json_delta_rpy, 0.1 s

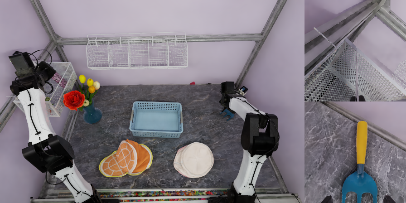R 497 -432 103, 42 -56 -71, -82 -57 -3, 51. L 501 525 390, 87 23 -44, 45 -76 48, 2. Camera -101 49 892, 63 0 -78, -2 -100 -1

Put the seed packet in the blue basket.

{"right": {"position": {"x": 2.3, "y": -1.3, "z": -0.5}, "rotation": {"roll": -0.3, "pitch": -0.1, "yaw": -0.5}}, "left": {"position": {"x": -0.6, "y": -0.2, "z": 1.0}, "rotation": {"roll": 0.1, "pitch": -0.2, "yaw": 0.0}, "grip": 0.00}}
